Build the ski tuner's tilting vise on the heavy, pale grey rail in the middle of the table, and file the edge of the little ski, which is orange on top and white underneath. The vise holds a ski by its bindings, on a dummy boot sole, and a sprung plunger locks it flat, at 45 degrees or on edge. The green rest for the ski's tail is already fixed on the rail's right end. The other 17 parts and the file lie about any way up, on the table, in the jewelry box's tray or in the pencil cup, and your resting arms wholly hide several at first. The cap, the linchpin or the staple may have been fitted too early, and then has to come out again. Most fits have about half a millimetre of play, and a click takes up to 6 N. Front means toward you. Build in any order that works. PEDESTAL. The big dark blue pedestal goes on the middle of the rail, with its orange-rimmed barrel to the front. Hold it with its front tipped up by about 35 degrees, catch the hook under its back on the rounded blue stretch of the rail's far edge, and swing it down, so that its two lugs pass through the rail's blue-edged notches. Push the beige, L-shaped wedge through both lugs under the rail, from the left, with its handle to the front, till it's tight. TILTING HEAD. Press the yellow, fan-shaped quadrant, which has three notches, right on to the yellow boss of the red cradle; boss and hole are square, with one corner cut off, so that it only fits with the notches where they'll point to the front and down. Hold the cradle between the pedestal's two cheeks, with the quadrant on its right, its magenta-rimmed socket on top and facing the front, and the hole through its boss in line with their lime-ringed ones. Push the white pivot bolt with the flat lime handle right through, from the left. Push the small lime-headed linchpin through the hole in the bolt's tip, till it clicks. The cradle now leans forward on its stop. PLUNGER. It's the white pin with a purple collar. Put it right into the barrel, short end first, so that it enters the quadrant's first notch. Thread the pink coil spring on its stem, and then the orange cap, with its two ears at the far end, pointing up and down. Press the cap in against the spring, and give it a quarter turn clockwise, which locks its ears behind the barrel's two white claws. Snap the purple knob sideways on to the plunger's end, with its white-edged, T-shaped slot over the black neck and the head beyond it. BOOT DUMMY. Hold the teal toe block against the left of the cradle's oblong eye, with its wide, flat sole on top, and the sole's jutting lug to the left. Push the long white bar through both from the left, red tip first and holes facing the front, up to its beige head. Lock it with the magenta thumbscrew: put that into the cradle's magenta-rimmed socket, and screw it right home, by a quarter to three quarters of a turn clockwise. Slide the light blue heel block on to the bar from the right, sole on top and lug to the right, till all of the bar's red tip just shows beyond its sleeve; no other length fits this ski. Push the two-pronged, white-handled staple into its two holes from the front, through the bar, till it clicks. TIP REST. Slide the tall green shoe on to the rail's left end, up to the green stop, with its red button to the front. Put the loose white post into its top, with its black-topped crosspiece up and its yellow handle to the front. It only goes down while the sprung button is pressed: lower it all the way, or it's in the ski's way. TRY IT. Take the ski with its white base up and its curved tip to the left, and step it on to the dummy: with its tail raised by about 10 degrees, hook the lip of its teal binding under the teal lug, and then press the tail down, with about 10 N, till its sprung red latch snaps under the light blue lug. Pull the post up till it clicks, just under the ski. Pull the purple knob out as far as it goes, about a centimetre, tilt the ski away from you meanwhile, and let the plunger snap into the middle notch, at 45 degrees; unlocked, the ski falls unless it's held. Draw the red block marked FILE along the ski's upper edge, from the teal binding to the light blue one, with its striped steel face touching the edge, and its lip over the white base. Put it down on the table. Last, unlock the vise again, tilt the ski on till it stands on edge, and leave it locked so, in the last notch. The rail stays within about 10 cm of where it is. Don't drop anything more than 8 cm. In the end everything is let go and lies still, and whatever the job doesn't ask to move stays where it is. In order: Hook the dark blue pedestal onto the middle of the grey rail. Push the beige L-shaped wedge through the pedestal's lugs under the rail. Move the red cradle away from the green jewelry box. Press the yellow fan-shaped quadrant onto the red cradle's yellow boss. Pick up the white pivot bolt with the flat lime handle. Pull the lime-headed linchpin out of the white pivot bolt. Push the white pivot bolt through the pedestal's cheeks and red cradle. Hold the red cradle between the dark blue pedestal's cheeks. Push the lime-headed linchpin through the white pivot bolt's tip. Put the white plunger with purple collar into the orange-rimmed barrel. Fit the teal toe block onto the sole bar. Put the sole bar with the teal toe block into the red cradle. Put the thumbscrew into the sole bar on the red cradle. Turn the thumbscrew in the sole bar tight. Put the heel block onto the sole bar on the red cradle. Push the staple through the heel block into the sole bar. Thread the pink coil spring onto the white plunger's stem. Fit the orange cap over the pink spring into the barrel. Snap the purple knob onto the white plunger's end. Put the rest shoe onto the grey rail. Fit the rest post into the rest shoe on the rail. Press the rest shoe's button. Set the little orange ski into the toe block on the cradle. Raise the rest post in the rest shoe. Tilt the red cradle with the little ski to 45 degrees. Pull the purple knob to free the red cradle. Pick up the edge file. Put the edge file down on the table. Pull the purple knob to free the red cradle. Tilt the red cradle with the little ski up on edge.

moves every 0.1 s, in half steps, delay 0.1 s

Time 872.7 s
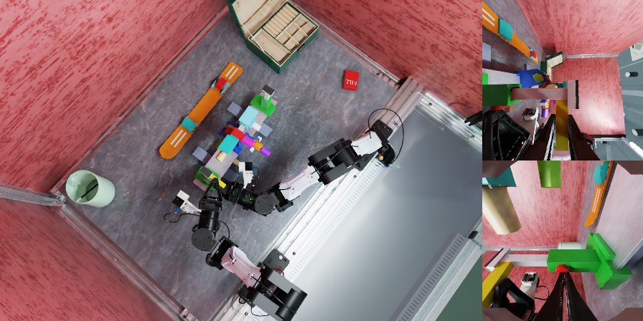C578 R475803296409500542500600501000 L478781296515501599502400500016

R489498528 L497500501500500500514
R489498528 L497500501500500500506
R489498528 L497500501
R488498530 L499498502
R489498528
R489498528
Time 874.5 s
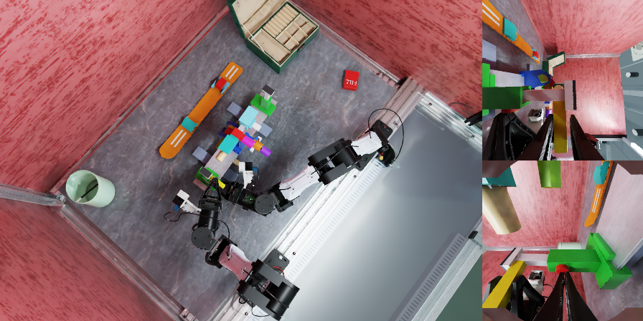C578 R475803296409500542500600501000 L478785296515501599502400501022

R488498530 L503520497
R489498528 L501522496501496496500
R488498530 L501522496501496496500
R488498530 L501520496499496496500
R488498530 L504512495
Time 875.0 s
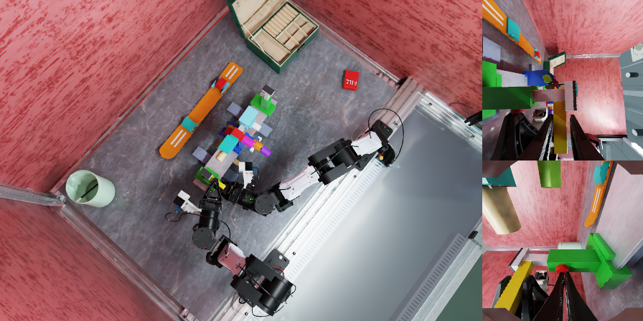C578 R475803296409500542500600501000 L478788296515501599501400501022

R488498530 L504506495
R489498528 L504506495
R489498528 L504506495
R488498530 L504506495
R488498530 L501504496
R488498530
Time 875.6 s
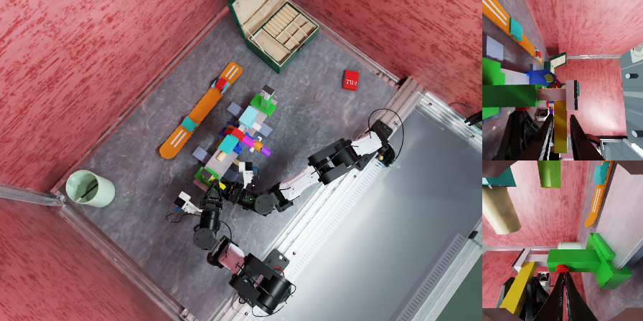C578 R475803296409500542500600501000 L478789296514501599500400500022

R488498530
R488498530
R489498528
R489498528
R488498530
R488498530 L500500500500500500504
R489498528 L499502502
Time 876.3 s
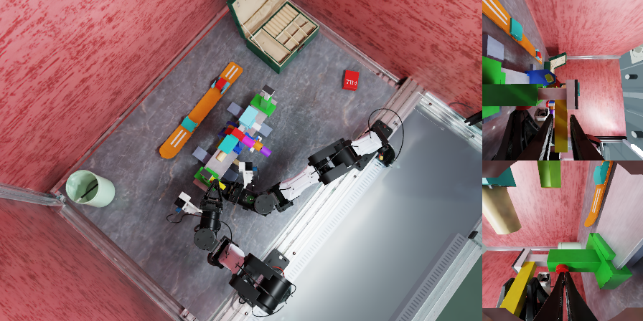C578 R475803296409500542500600501000 L478789296513500599500400500022

R489498528
R488498530
R488498530
R489498528
R489498528
R488498530
R488498530
R488498530
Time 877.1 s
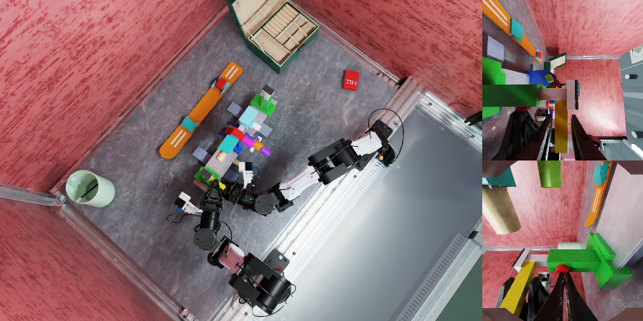C578 R475803296409500542500600501000 L478789296513500599500400500025

R489498528
R489498528
R488498530 L492494472501500503500
R488498530 L487488443503498505500
R494500511501502498500 L489462436507496517500
R502504494502500501500 L504434442513500532500
R528502484 L516420463516504537500
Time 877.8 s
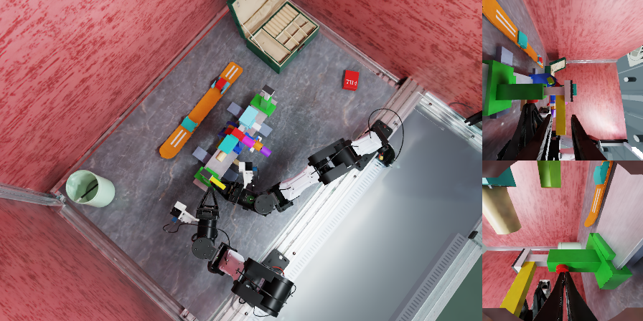C578 R475803296409500542500600501000 L474785288508498600506400497025

R555500474501502498500 L519430475512504533500
R578498466501504498500 L513434479511502531500
R571488470 L509450486509500524500
R566436471493504508500 L509430484513498532500
R563396480492506512500 L512408483519496538500
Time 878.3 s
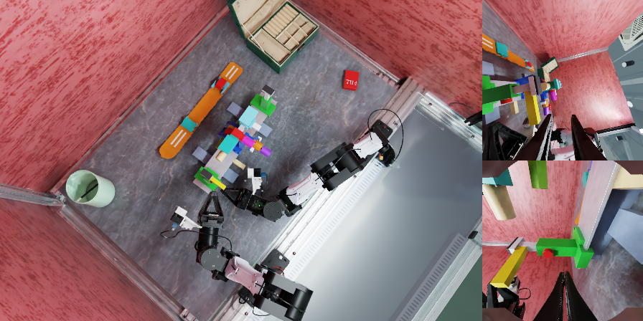C578 R484809290409504540506600505000 L477774285510492599522403490025

R556388491492508512500 L519388481524494543500
R545402491493506508500 L525384481526494544500
R533434496497504503500 L520400483522494535500
R525454506 L519404485522492530500
R522456509503504497500 L519404485522492528500
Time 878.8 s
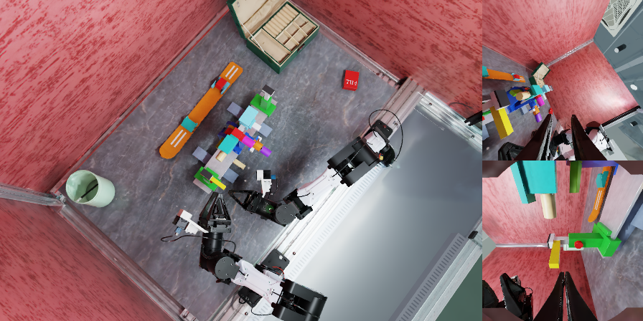C578 R490793288409500542501600501000 L482757282511481598546414478025

R520450511 L521404486522492528500
R519422519504500495500 L528388484528490530500
R519402525505498491500 L537376484532490531500
R515380551511492480500 L547364479537488535500
R509374570514486471500 L549360478540486534500
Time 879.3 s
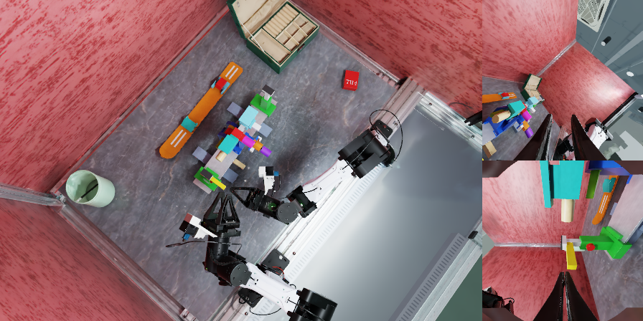C578 R491781291409503541505600504000 L490736279515467593564432466025

R503402581517484466500 L540380479536486526500
R502434572518482464500 L531396483534486519500
R504464554521478461500 L522410484529486514500
R504482547522476459500 L525412481529486514500
R507476551521476462500 L528412478529486514500
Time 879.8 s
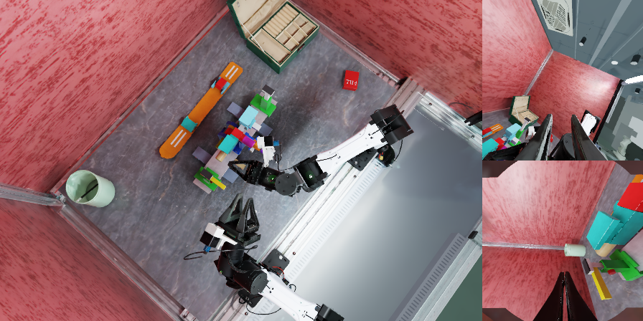C578 R490766308408518536524596513000 L501716275520450584577455454025

R510466554517478466500 L531414476529486514500
R510462554516478469500 L532416472530486512500
R511464552516476469500 L533418471530484510500
R511470550518476470500 L533420469530484510500
R513476559519474466500 L516444478520486504500
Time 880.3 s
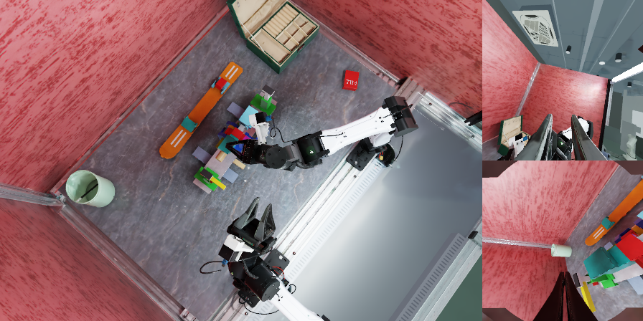C578 R488764321411535529542587524000 L512700269526436572582474448025

R512476567521472462500 L495468488511486499500
R514476549517476472500 L485490500501488496500
R514486549518476470500 L487496502497492495500
R513504550519474466500 L489496501497494495500
R509506539516476471500 L491496501497494495500
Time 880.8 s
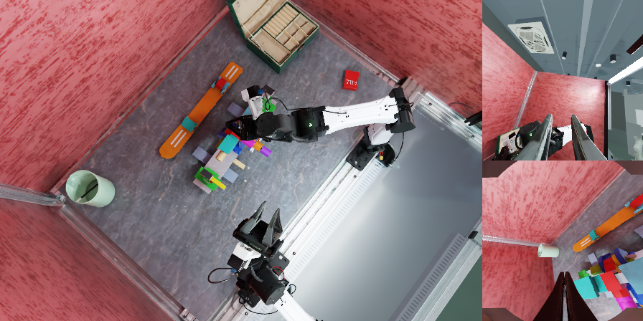C578 R488761335417550524555575537000 L513697268524433570584478450025

R504514552517478468500 L494494500499494497500
R504524554518476464500 L496494499
R503520543516478469500 L499496497
R506526552518478470500
R508530553519474466500
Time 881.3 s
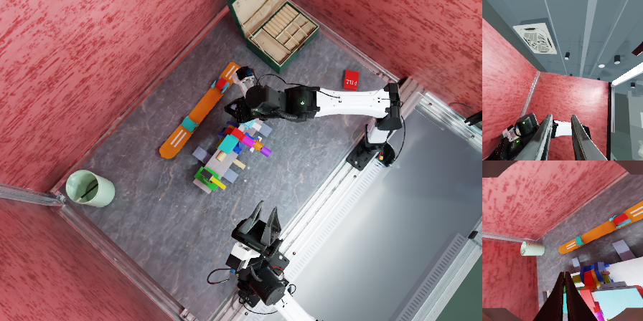C578 R488765349426564521565560547000 L511696268521433571585476452025

R502522545517476472500
R502528553517478472500
R506536552517476468500
R504534547516478471500
R504540554516478471500
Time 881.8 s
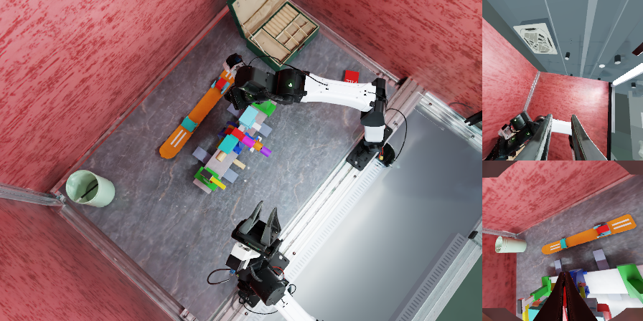C578 R486772362437575520569542559000 L511696268521433571585476452025

R506548552516478469500
R504546554518478470500
R502552553517478472500
R504556552516478471500
R504558554516478471500
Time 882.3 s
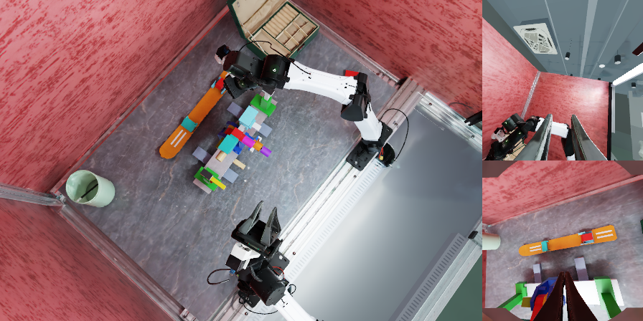C578 R486783374450584521569524568000 L511696268521433571585476453025

R503538537513482479500
R504544533512484481500
R504550533512484481500
R497558543514486482500
R498548539513490485500
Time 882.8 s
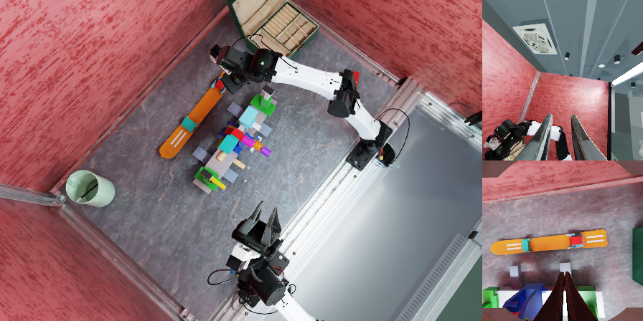C578 R485795382460589521564511576000 L512696268521433571585477452025

R501554536513492487500
R498550531512492489500
R495552530511492491500
R495562528509494490500
R496558524509496492500
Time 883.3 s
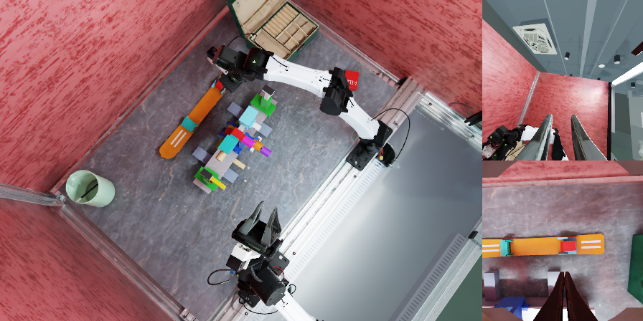C578 R485806387466591522562504579000 L512696268521433571585477452025

R498546518508496494500
R496526513509498499500
R494520513508498501500
R494520513506500500500
R496522513506500500500
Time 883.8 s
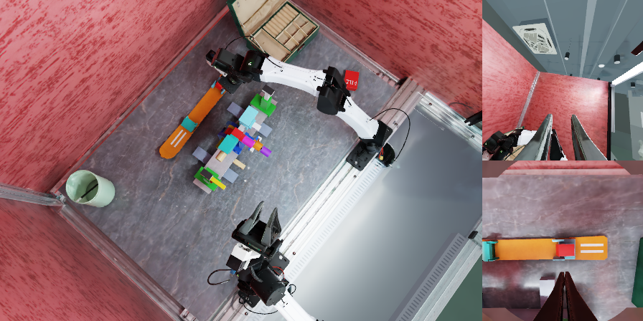C578 R485812389467592523560502580000 L512696268522433571585477452025

R496526513
R496526511
R496526511
R499524510
R501518509
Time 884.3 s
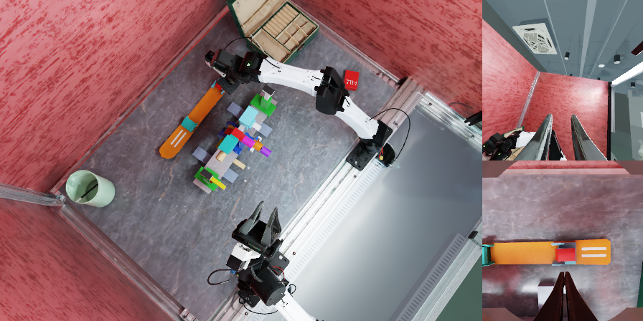C578 R483815390467591523560502580000 L512696268522433571585477452025

R502514507
R502510507
R502510507
R504510506
R504510506
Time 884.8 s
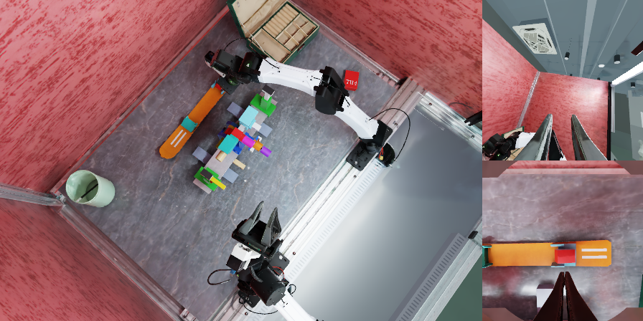C578 R483816390467591524560501580000 L512696268522433571585477452025

R503508503
hold
hold
hold
hold
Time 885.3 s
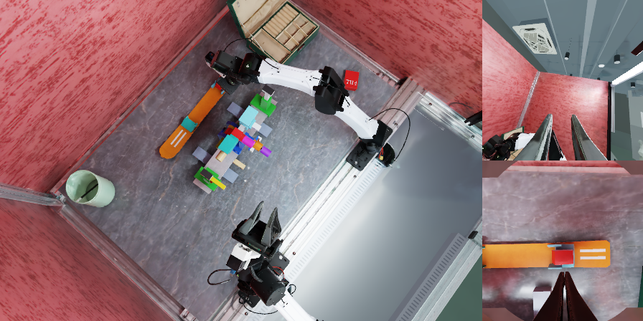C578 R484817391468591525561499580000 L512696268522433571585477452025

hold
R501500498500500500540
R501498498500500500540
R501498498500500500540
R498496499500500500531
R498496499500500500522
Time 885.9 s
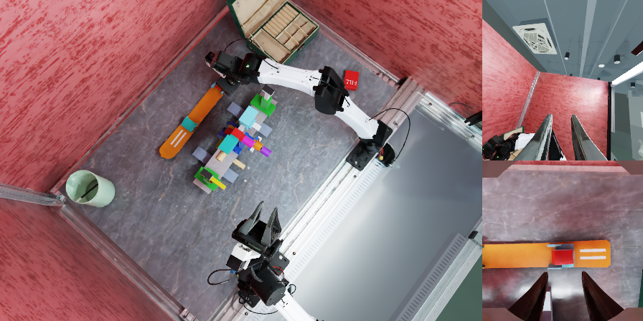C578 R484817391468591525561499580062 L512696268522433571585477452025

R498496499500500500507
R498496499
R498496499
R498496499
R498496499
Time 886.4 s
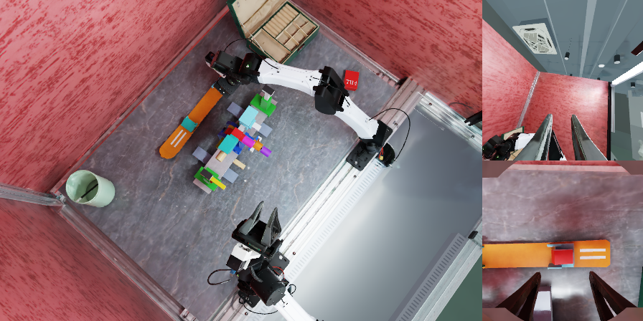C578 R484817391468591525561499580069 L512696268522433571585477452025

hold
R492518506
R484532512500498500500
R481542515
R482536515
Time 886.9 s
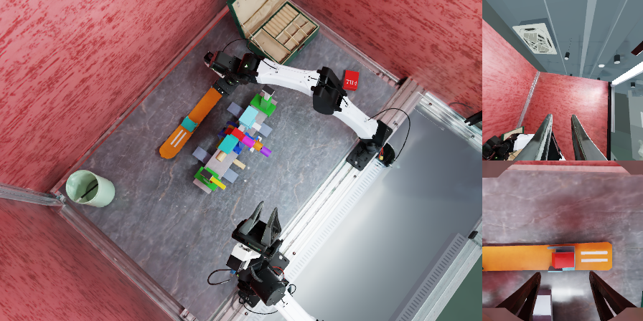C578 R482821391469592525560499580069 L512696268522433571585477452025

R484524516
R484512516
R482506515502498507500
R486504512503498505500
R486506510
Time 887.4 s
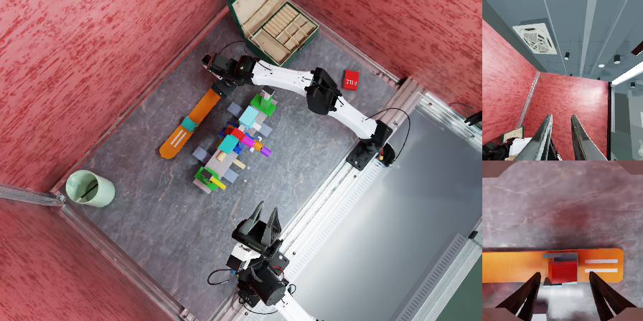C578 R481826393469592525560498580069 L512696268522433571585477452025

R488510511
R488512511
R490512511
R493506510
R493500510
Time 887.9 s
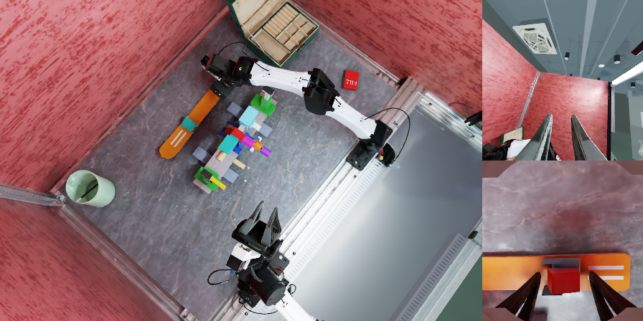C578 R480828393470592525559498580069 L512696268522433571585477452025

R493496510
R493496508
R493498508
R495498509
R496498507
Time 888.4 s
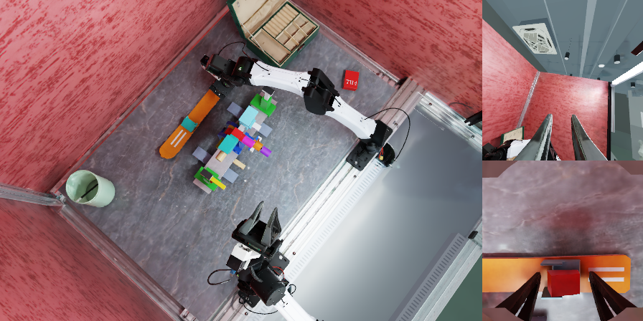C578 R479828394469592525559498580069 L512696268522433571585477452025

R497500503
hold
hold
hold
R501502496
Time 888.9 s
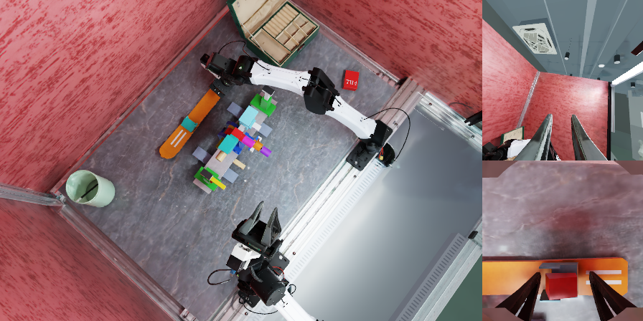C578 R479828395468591526559499580069 L512696268522433571585477452025

R501502496
R501502496
R501502496
R501502496
R501502496
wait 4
R503502499498500499460
R502502501498500499460
R503502499498500499460
R502502501500500500460
R502502501500500500460
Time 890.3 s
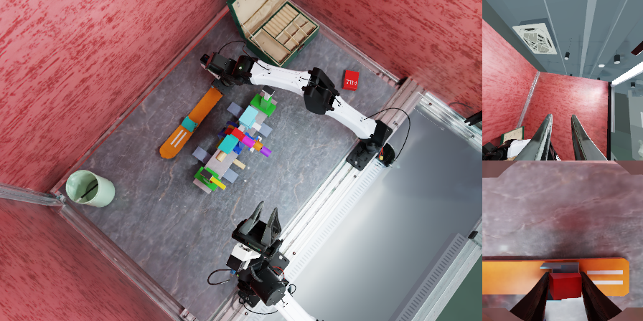C578 R479828395468591525559499581042 L512696268522433571585477452025

R502502501500500500460
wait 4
R501488496
R501474492
R503460490
R505448491
R504436495
R499424497
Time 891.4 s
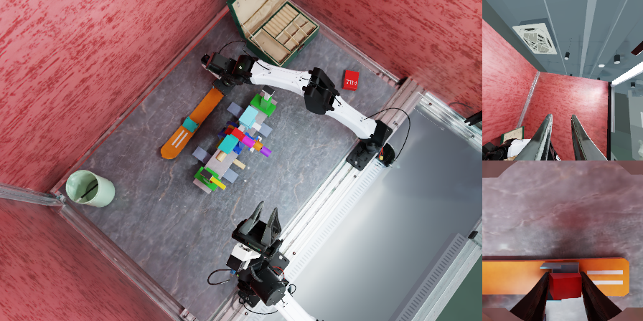C578 R481827394471593524559498580042 L512696268522433571585477452025

R491430501504500508490
R487442502503500509490
R489456503503500509490
R489460503503500509490
R484460503503500509490
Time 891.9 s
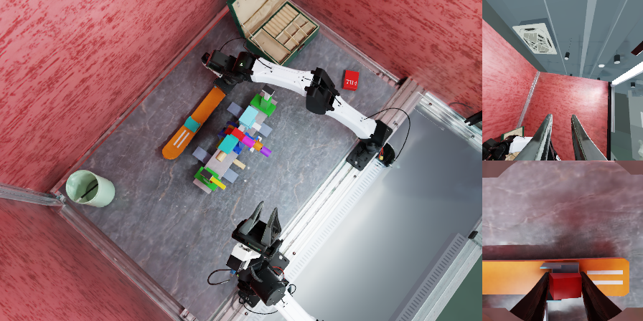C578 R482823393472593523559498581042 L512696268522433571585477452025

R484460503505500512490
R484460503505500512490
R486470504503500509490
R491472503502500507490
R491474501502500507490
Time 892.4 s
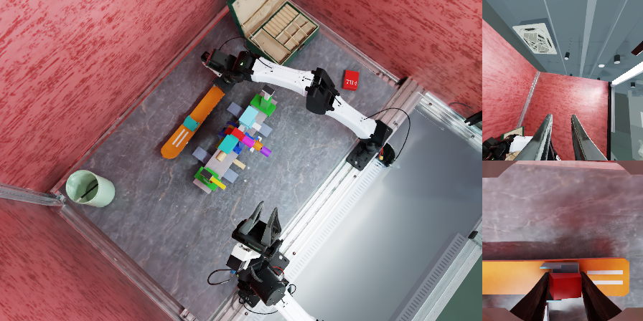C578 R481821394470592524559498581042 L512696268522433571585477452025

R493478502
R497484501
R497484501
R497486501
R498486499
R498486499
R497490501
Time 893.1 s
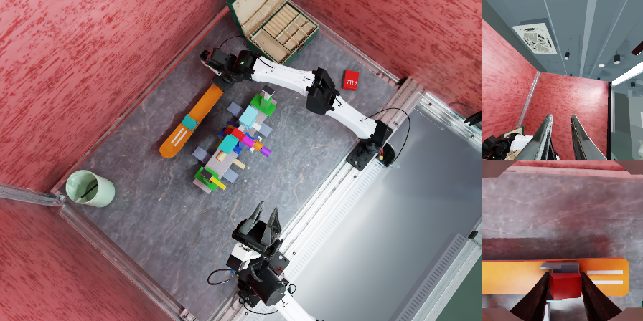C578 R480818394468592525559499581042 L512696268522433571585477452025

hold
R500504500
R503508499
R503510499
R503510499
R503508499
R503508499
R503508499
R488486486500492506490 L499500502500500500540
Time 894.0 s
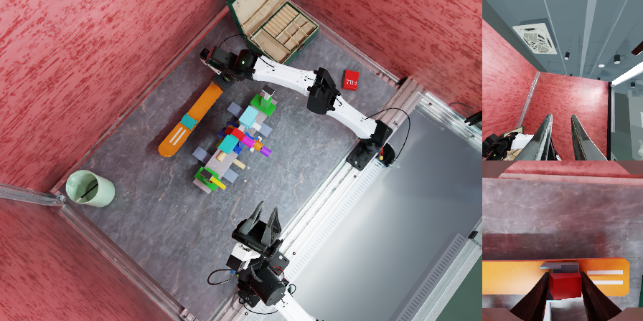C578 R479817394467591525559499581042 L512696268522433571585477452025

R472464470500484515490 L499500502500500500540
R467454466499482516490 L499500502500500500533
R454430454498476525490 L499500502500500500514
R450416448499472529490 L499500502500500500507
R452420453500474527490
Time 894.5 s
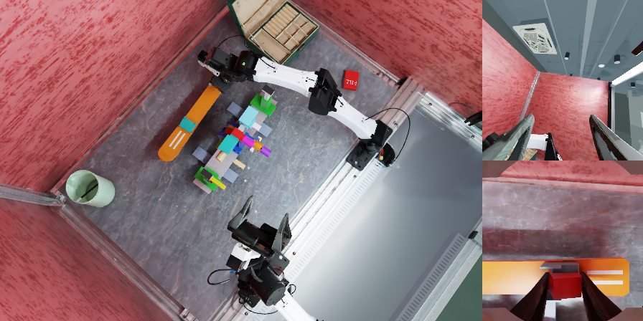C578 R476812390459589522553503585042 L512696268522433571585477452077

R453416451501472530490
R454416447501470530490
R459428451502472528490
R460424447502472528490
R462422443501470530490
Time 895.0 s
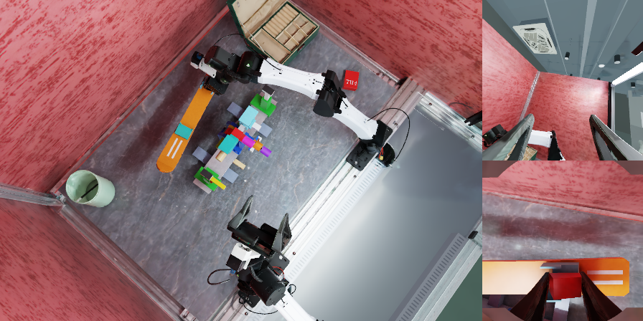C578 R469799382444581516539509591042 L512696268521433571585477452077

R464430448500472525490
R467426445502470528490
R467418441503470530490
R469422446503472528490
R470412442502470532490
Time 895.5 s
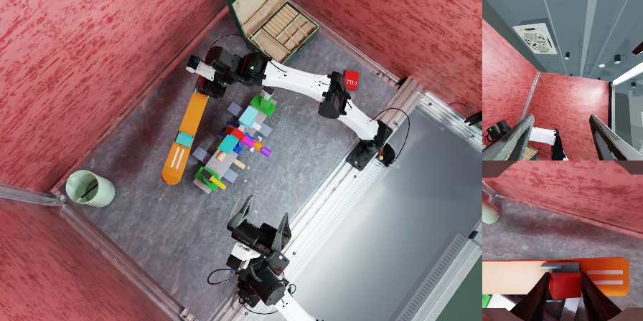C578 R465788374433573508525512596042 L511696268521433571585477453077

R472410438504468533490
R475424446503472528490
R479420441505470531490
R480416437504468533490
R482428444503472528490
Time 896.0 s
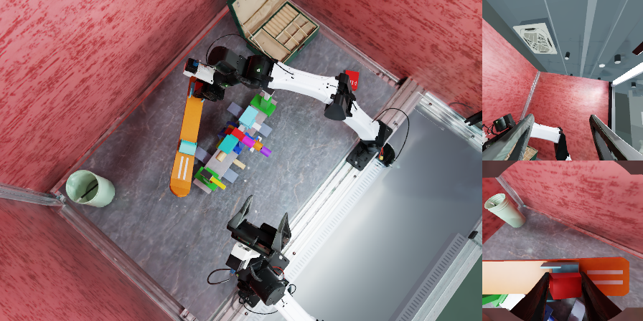C578 R462776365423563499509513599042 L511696268521433571585477453077

R484416440505470531490
R487412435506468533490
R489424442505472529490
R495418437507470532490
R496414434508470534490
